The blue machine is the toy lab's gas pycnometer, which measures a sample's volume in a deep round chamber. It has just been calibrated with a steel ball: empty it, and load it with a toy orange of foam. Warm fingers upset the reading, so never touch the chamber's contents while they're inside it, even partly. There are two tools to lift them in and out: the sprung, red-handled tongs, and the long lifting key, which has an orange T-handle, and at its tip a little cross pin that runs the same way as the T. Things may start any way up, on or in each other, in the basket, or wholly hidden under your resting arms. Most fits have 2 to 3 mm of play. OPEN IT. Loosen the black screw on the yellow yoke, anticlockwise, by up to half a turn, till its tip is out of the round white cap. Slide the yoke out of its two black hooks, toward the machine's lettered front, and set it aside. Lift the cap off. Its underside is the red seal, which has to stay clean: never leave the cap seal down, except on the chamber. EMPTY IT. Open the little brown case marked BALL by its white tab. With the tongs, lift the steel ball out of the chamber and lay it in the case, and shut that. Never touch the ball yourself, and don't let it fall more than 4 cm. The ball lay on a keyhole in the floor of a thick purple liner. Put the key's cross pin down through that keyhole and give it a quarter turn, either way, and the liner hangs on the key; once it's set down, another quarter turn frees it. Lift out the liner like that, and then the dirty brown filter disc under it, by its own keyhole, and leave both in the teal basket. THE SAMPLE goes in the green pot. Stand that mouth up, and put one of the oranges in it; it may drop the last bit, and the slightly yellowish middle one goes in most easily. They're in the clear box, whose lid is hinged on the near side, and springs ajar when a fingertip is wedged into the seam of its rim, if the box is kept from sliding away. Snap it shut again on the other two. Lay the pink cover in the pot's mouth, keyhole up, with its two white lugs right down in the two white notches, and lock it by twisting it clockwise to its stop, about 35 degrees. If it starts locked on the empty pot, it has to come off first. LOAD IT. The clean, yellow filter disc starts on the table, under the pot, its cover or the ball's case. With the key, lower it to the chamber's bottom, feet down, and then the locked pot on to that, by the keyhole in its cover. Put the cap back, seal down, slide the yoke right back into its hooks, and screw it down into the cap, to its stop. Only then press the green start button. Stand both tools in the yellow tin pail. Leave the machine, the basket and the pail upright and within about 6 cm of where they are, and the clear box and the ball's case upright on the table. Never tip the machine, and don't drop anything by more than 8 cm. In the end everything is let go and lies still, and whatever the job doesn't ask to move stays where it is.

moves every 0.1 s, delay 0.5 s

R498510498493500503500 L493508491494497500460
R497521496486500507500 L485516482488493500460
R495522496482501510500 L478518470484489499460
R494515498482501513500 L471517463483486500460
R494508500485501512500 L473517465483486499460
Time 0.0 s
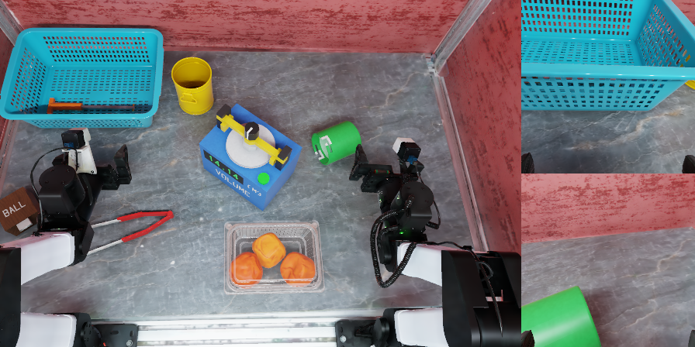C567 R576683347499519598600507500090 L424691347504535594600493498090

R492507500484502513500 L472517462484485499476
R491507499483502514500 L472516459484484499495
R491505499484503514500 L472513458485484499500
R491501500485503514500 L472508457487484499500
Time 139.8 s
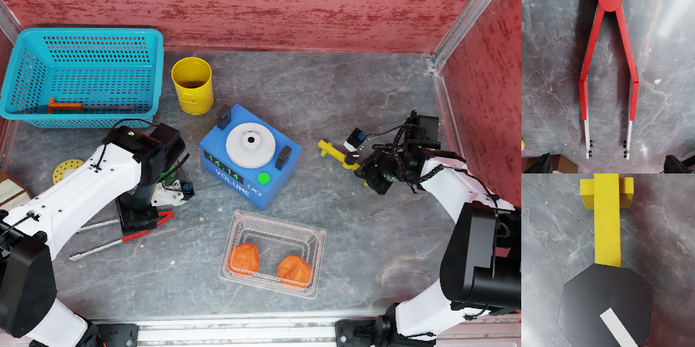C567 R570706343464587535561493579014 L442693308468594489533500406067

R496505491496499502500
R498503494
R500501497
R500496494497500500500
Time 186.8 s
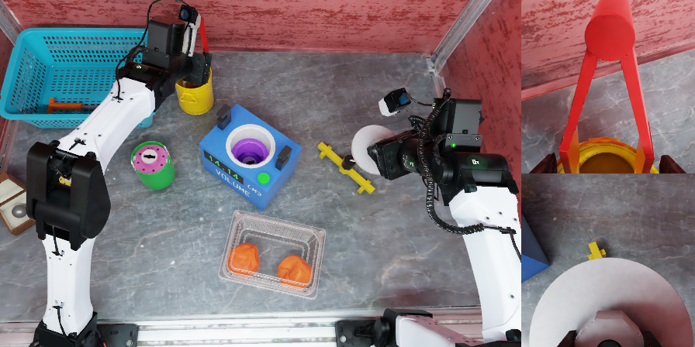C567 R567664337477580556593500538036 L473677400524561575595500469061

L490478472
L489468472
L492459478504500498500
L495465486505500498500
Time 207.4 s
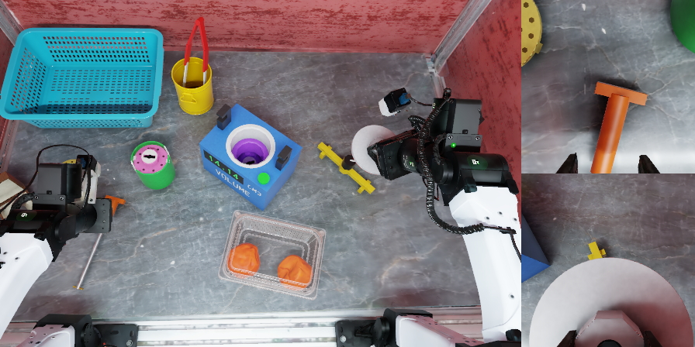C567 R567664337477580556593500538036 L425699312501592540600500498035

L465468500491500511487
L454465506491499514470
L449468508489499516477
L450479506488499516491
L454487504487499515500
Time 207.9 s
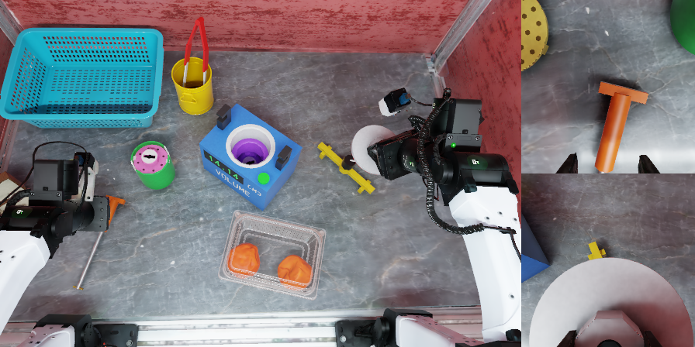C567 R567664337477580556593500538036 L423694313500592539600501498030

L458492503488499514500
L457493505488499513500
L456493507488498512500
L455493509489498512500
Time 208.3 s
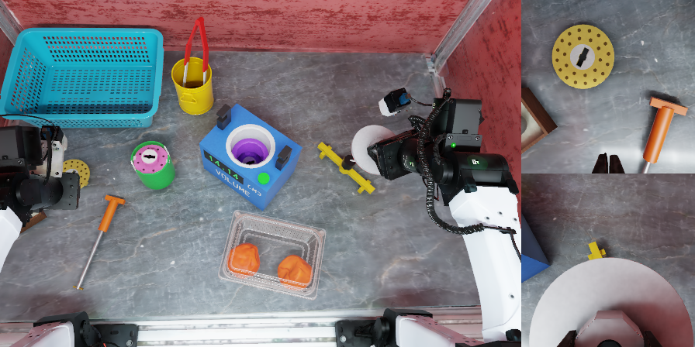C567 R567664337477580556593500538036 L408680319487592536599514502000

L455497509488497512500
L455501509488497511500
L456504510488497511500
L457513511489497510500
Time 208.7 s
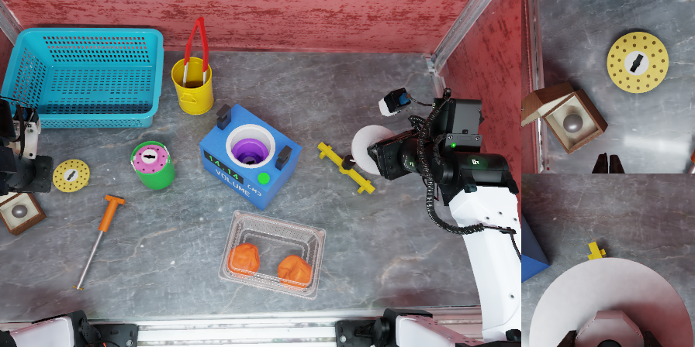C567 R567664337477580556593500538036 L395675323475593528597525503000

L459519511490497509500
L465522510491498507500
L472528510494498506500
L478532509497498505500
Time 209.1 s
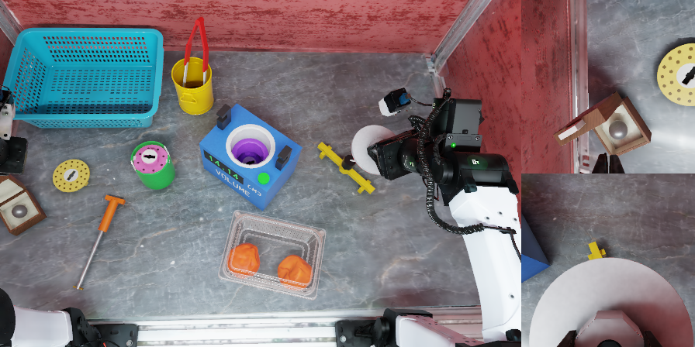C567 R567664337477580556593500538036 L380673329465592519594535504000

L490534501497499504500
L499538492495499502500
L509531480494499501500
L514520474496499501500
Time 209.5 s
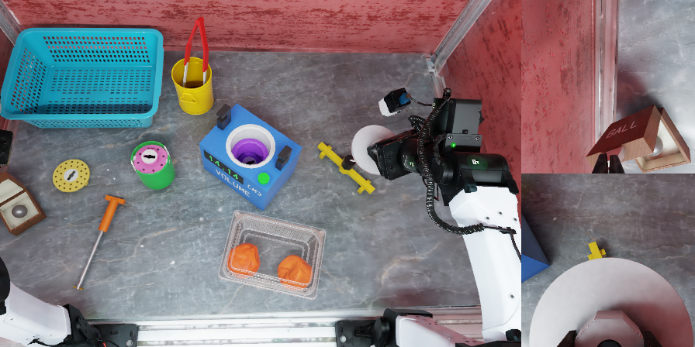C567 R567664337477580556593500538036 L372678332461591511592539503000

L517510470498499502500
L520502470501499503500
L520504472502498503500
L519511473501498503500
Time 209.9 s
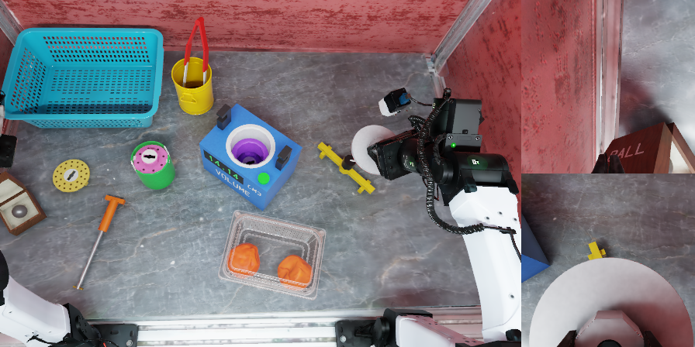C567 R567664337477580556593500538036 L372688330461592508592539502000

L516519476500497503500
L513523480501497503500
L508525485501497503500
L504525489501498503500
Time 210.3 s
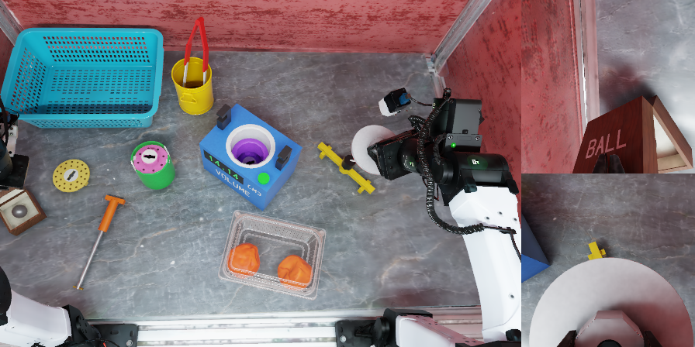C567 R567664337477580556593500538036 L378688322460591509592540501000

L501521493500498502500
L500517494499498502500
L500511496499498502500
L500510495499498502500
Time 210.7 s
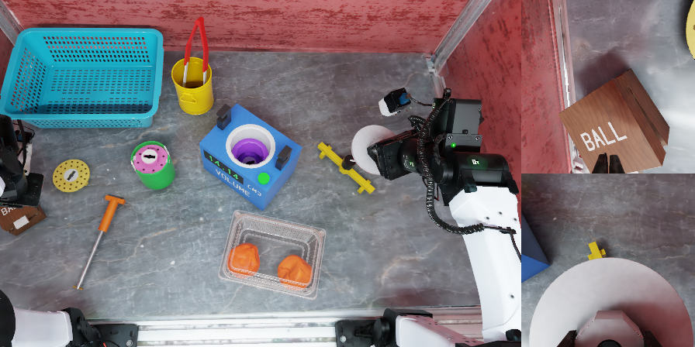C567 R567664337477580556593500538036 L383695315460591508592540500000

L500510493498498502500
L500510493497498502500
L505504487495498501500
L509499481493497500500
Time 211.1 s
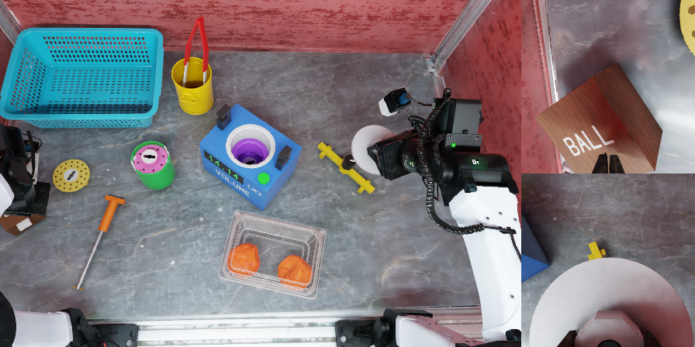C567 R567664337477580556593500538036 L384698314460591509592540501000

L515486480493497500500
L518472480495497500500
L514466491499498502500
L509468499503498503500
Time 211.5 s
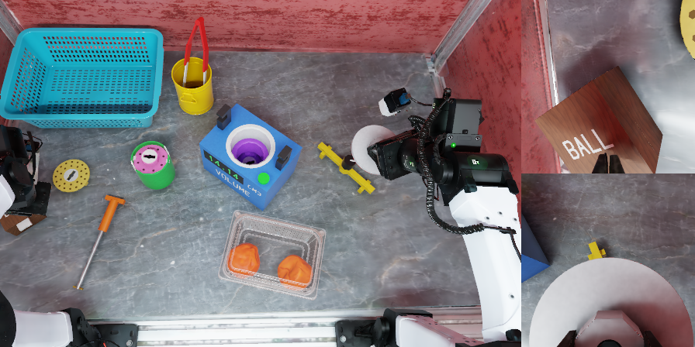C567 R567664337477580556593500538036 L384699315459591509591541501000

L504482498501498502500
L501493494
L499497494
L499497496
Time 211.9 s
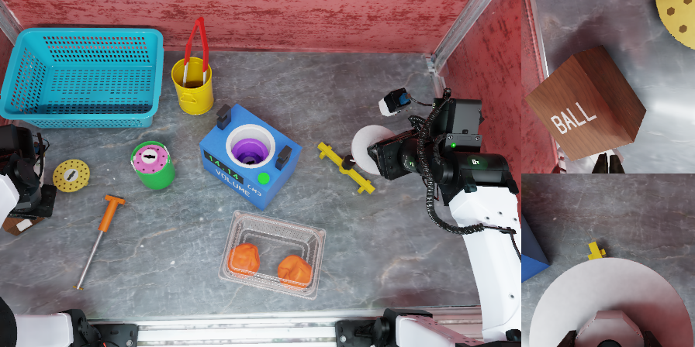C567 R567664337477580556593500538036 L389693312460591507592540500000

L499496497
L498496497
L499496498
L499497500
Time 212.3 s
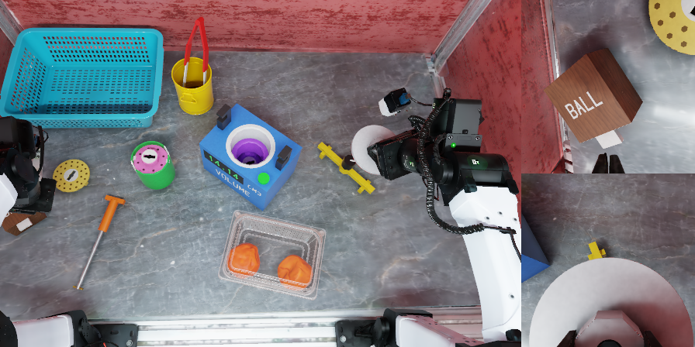C567 R567664337477580556593500538036 L391689312460591508591540501000

L499498500
hold
hold
hold
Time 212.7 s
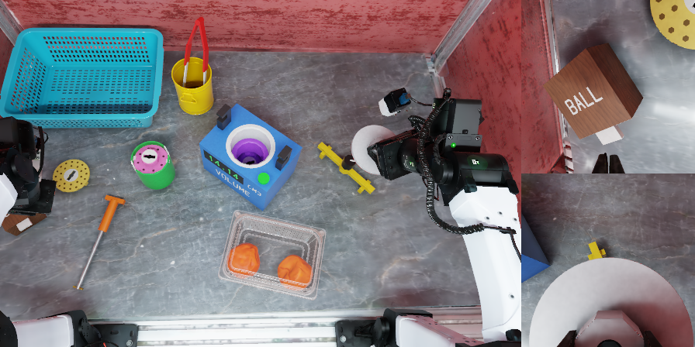C567 R567664337477580556593500538036 L390689311459591507591541501000

hold
hold
L507502497497500497528
L514504494494500494528
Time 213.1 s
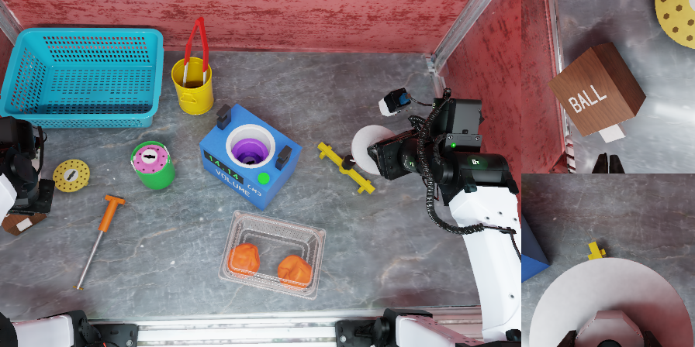C567 R567664337477580556593500538036 L390688311458591507591542502004

L525506493489501489537
L534510493485501484518
L540514495482500482510
L543515494480499481500
L543514495480498482500
L543513495480498482500
L543513494479497484500
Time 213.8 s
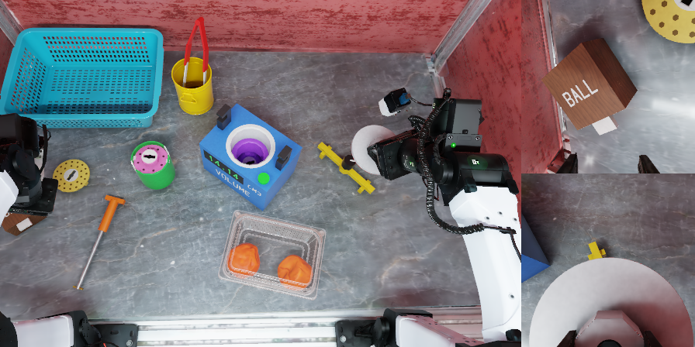C567 R567664337477580556593500538036 L396688312465594501594535498044

L540512493479496485500
L533510491481496488500
L527508488483496490500
L524507487484496491500
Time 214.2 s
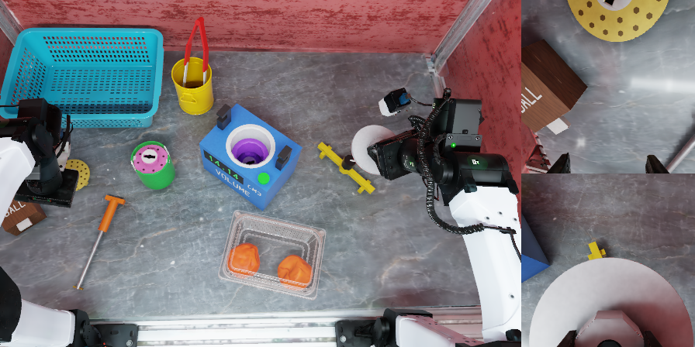C567 R567664337477580556593500538036 L406690315477597489597522493044

L522507487484496492500
L520507488485496493500
L517506488486497494500
L513505488488497495500
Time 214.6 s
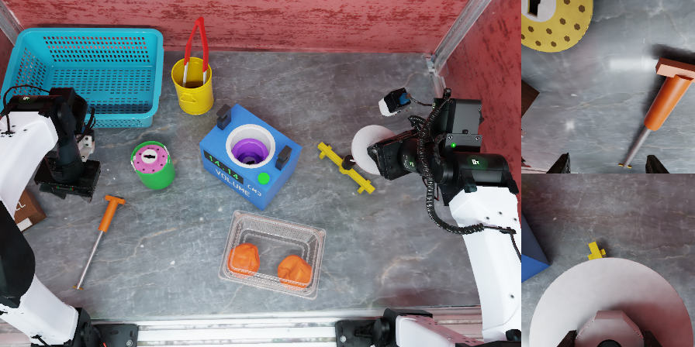C567 R567664337477580556593500538036 L416692317487596476599511492044

L512505488489498495500
L513505489488498495500
L514506490488498495500
L512506490489498495500
